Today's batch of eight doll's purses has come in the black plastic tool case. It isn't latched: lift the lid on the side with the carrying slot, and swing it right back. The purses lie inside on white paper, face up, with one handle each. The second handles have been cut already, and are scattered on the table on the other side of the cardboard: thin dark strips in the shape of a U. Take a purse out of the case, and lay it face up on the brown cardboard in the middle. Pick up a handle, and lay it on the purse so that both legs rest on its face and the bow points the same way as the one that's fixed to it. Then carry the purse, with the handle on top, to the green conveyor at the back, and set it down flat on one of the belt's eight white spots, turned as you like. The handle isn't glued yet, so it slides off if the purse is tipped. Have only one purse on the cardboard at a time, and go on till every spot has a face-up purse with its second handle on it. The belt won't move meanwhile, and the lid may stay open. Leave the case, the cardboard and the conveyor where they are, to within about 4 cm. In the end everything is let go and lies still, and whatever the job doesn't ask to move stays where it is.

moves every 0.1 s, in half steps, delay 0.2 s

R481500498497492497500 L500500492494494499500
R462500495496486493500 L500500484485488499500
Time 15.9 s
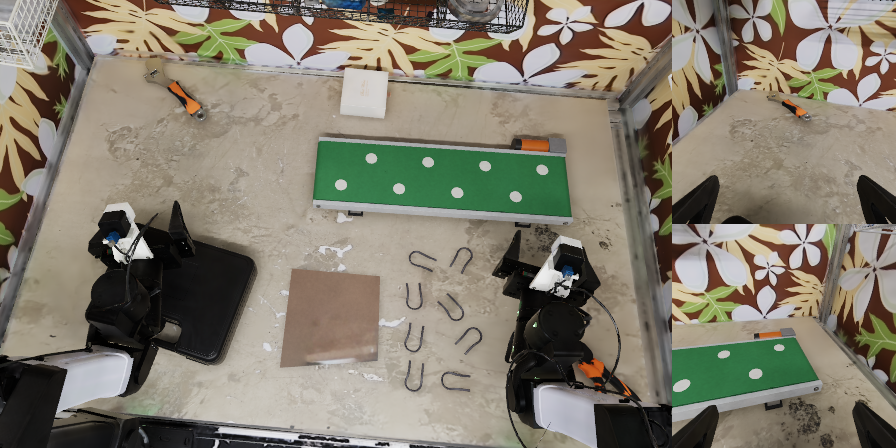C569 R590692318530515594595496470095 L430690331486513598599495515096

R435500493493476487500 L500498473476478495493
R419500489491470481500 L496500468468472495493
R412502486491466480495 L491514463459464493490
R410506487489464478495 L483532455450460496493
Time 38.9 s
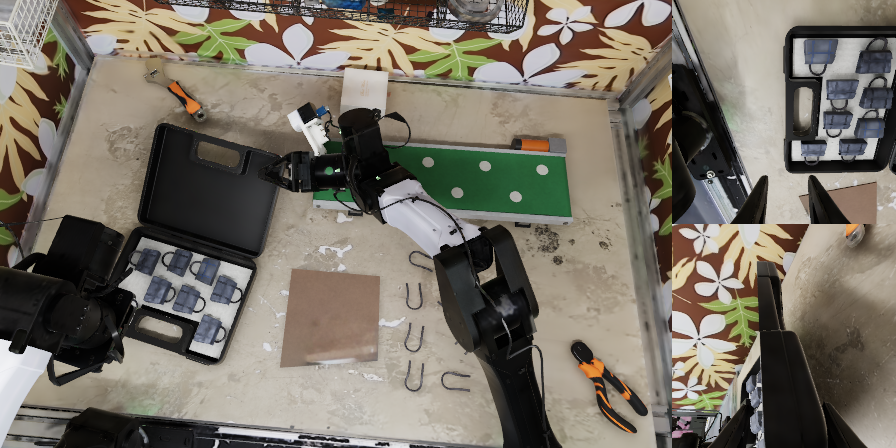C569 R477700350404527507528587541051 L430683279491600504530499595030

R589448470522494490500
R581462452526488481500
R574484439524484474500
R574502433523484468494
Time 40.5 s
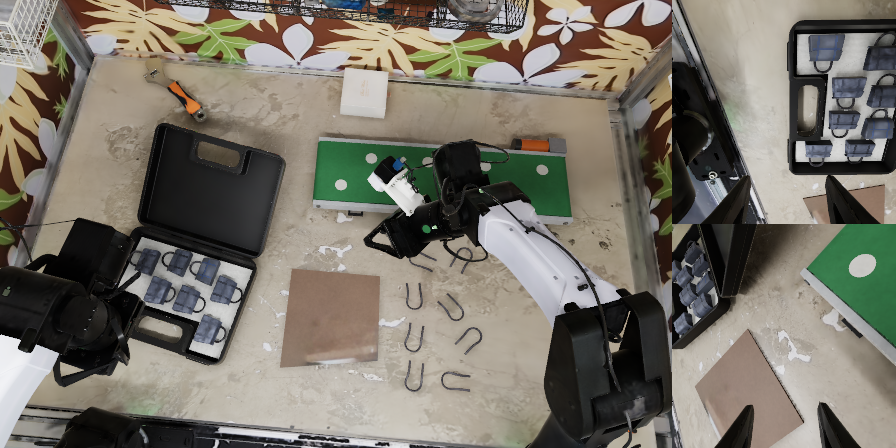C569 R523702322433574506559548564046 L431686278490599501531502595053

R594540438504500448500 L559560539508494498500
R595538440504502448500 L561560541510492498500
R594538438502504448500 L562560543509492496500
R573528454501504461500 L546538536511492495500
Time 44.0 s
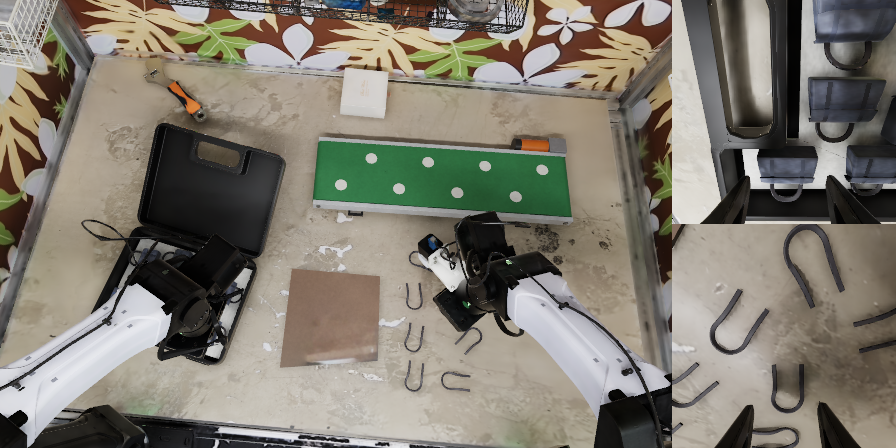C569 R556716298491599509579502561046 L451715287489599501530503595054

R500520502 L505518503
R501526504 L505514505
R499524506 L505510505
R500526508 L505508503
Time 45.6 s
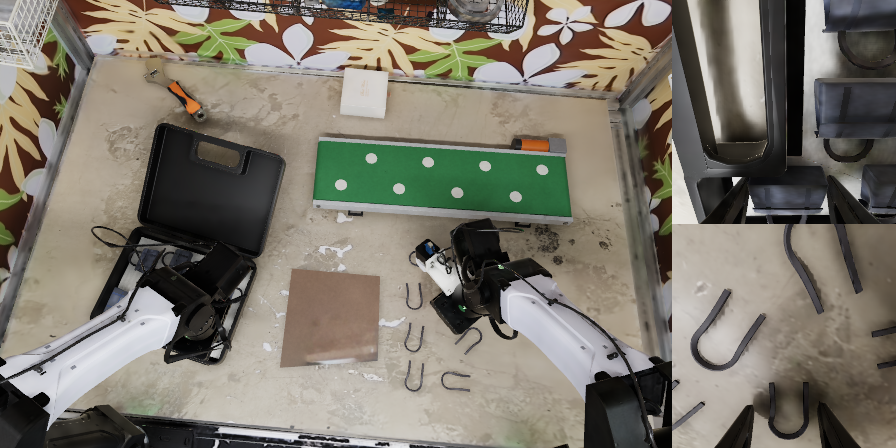C569 R556722298491599509579501561046 L451721287489599501531502595054

hold
hold
hold
hold
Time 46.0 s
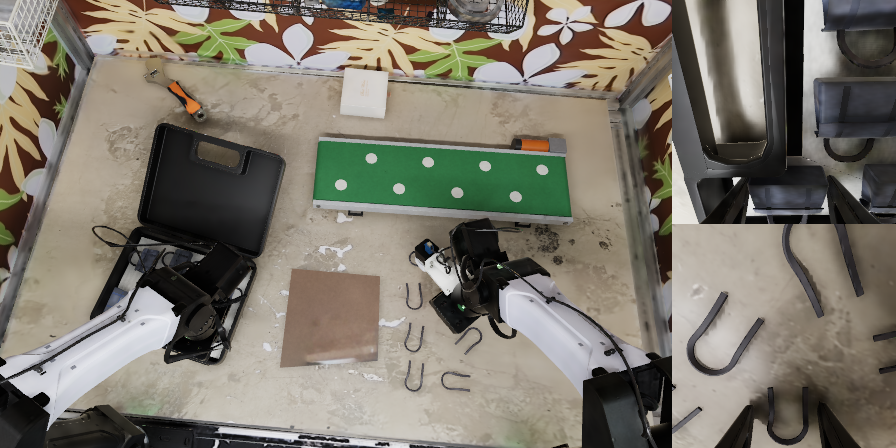C569 R556723298491599510579501561046 L451721287490599501532502595054

L500500500500498500493
L500498500500500500493
L500498500500498500486
L500498500500500500488
L500498500500500500491
L500498500500500500493
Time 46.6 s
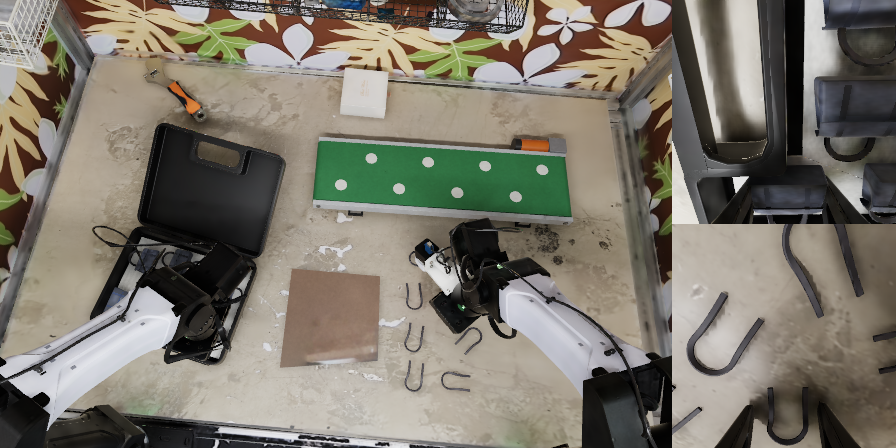C569 R556723298491599510579501561046 L451721286490599501532503595045

L500478500500500500493
L500456500
L514434505500504500490
L529420509502508500490
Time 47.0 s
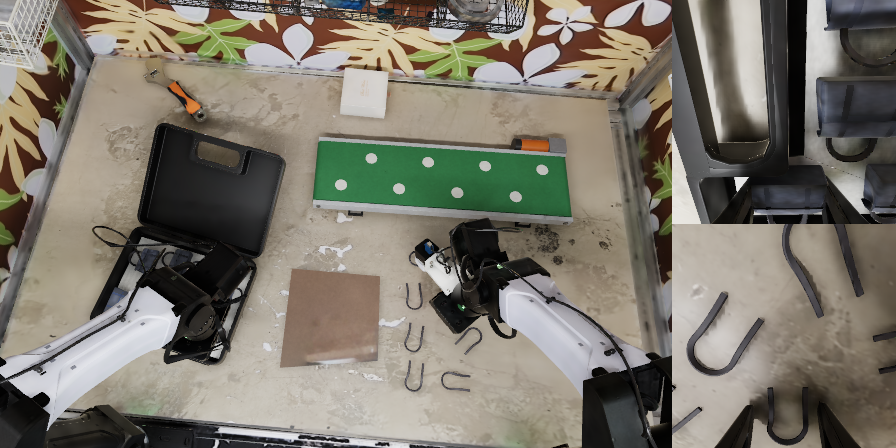C569 R556723298491599510579501561046 L451720286489599500532504595044

L553440508500518500490
L566466502499526502490
L577488502497528503490
L580496507497530503490
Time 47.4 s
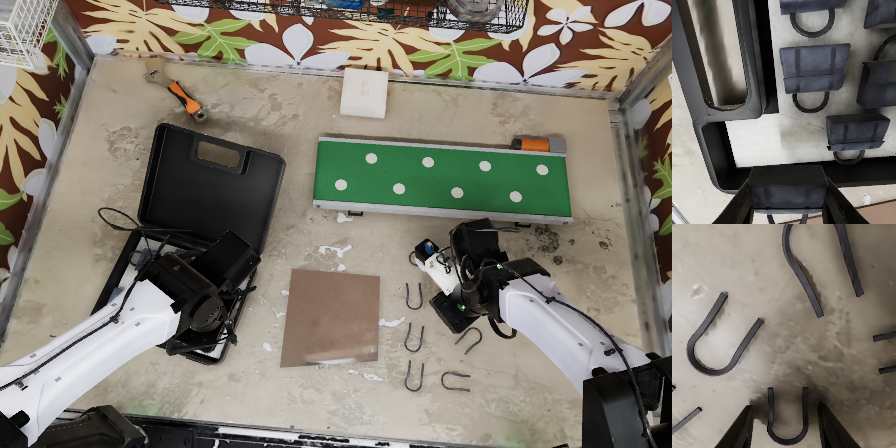C569 R556723298491599510579501561046 L458711288491600503539501592044

L584494515500530500490
L587492518500532500490
L589492518500532500490
L589494518500534500490
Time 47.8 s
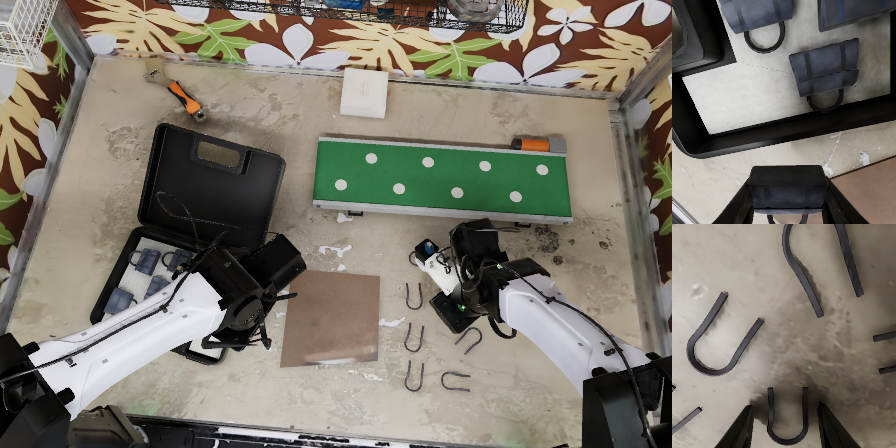C569 R556723298491599510579501561046 L471711289490599503553503585044

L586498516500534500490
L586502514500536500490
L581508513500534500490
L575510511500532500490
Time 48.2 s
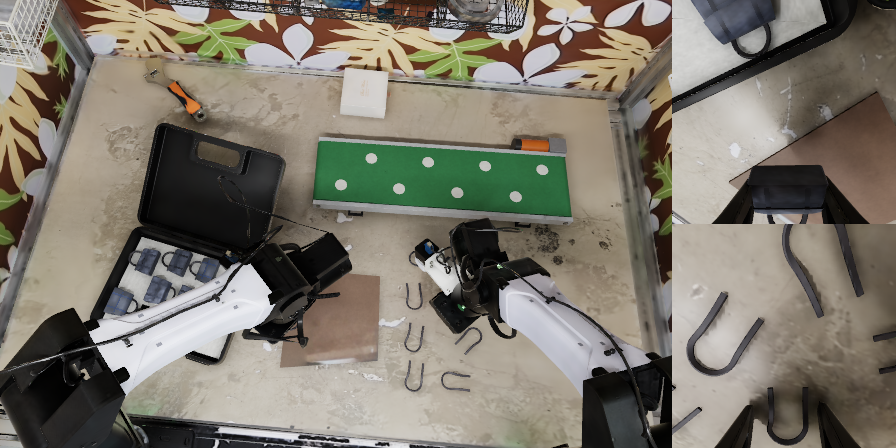C569 R556723298491599510579501561046 L485712292491599505567503574044

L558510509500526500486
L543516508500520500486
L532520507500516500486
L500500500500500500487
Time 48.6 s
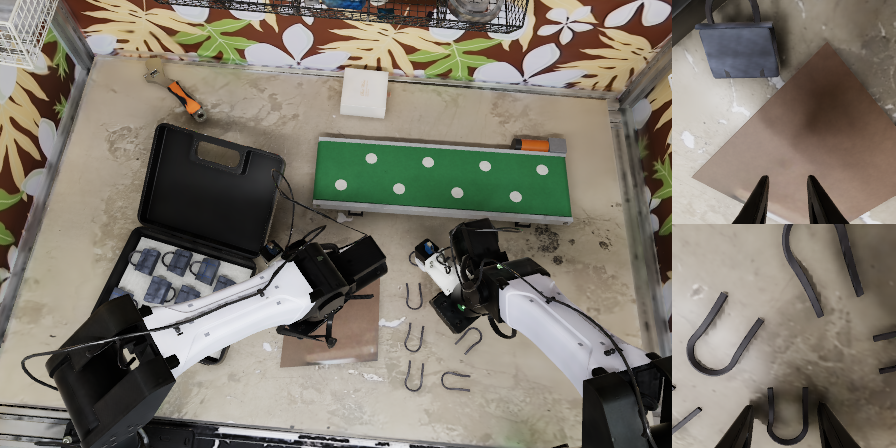C569 R556723298491599510579501561046 L496714293491599505577504564025

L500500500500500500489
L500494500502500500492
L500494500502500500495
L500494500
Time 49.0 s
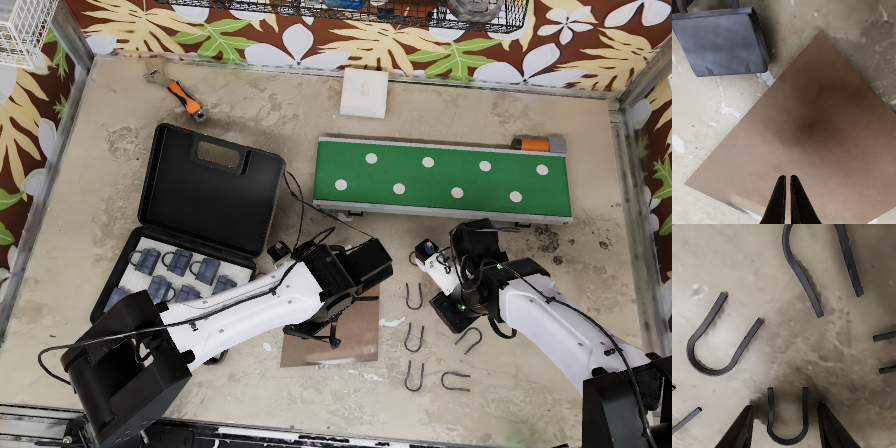C569 R556723298491599510579501561046 L497716293490599504579505561001

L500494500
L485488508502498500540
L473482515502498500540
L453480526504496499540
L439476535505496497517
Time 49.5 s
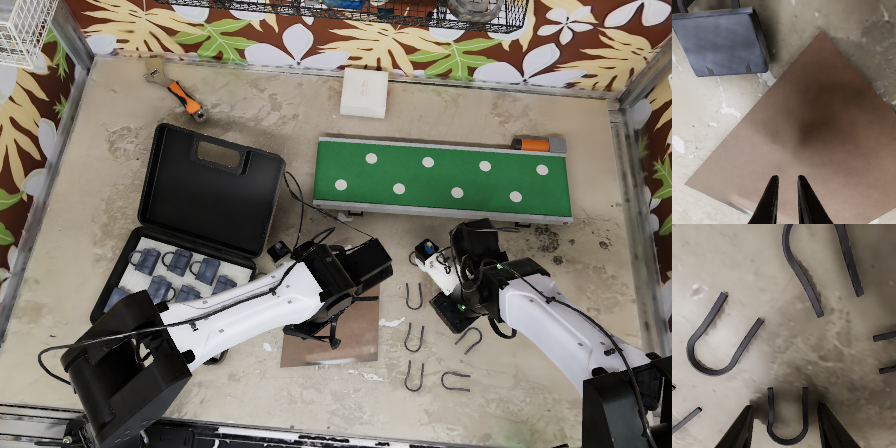C569 R556723298491599510579501561046 L496717293489599504579506561027

L454478530505498497509
L460484530505500497500
L468490528507502496500
L463494527508502498500
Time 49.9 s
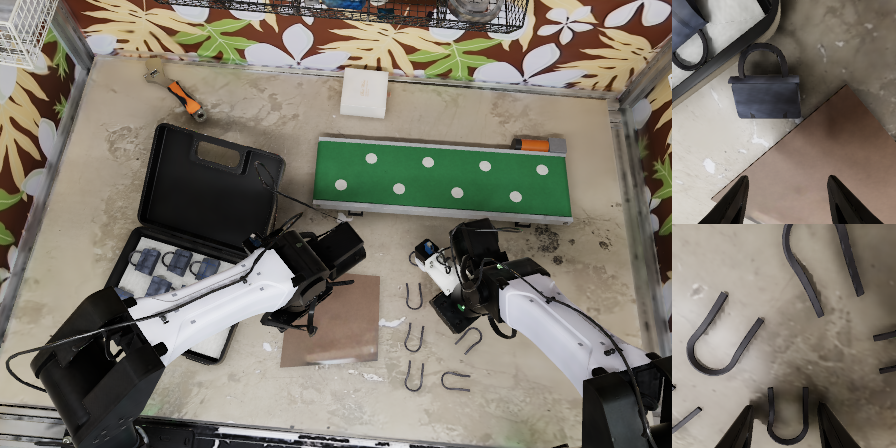C569 R556723298491599509579501561046 L488715297489599503576506565056

L472492527507500496500
L480490527509500496500
L483490525507502496500
L483490523508502498500
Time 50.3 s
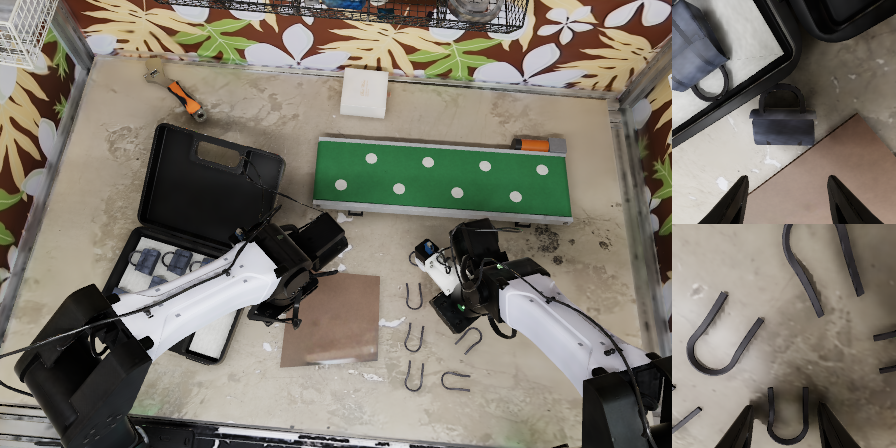C569 R556723298491599509579501561046 L482715299489599503575506565056

L483490523508502498500
L484490520508502498500
L484490520510500498500
L485490522510500498500
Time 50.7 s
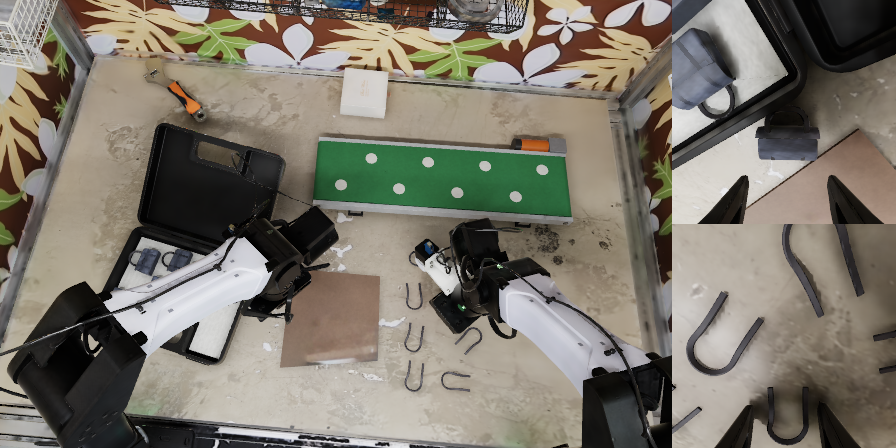C569 R556723298491599509579501561046 L480716301489599503575506565056

L488488519510500498500
L494488518508502498500
L497488515508502498500
L499488513508502498500
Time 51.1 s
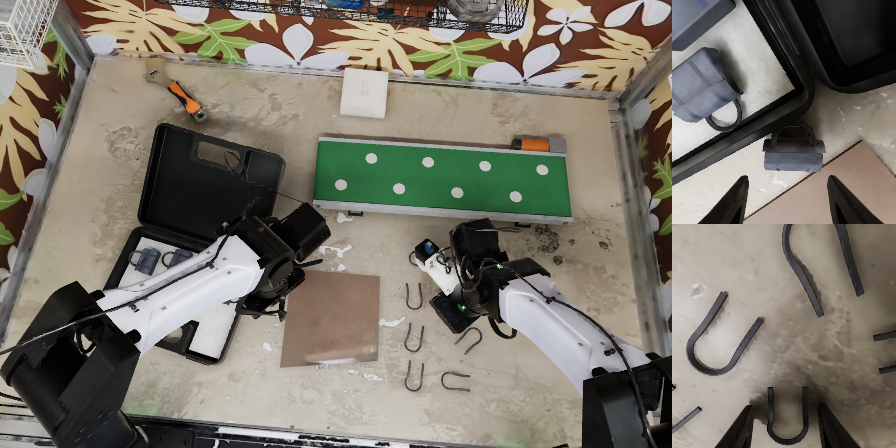C569 R556723298491599509579501561046 L478716302490599504575505566056

L499488513508500498500
L499488513508500498500
L499490513506500499500
L498496509
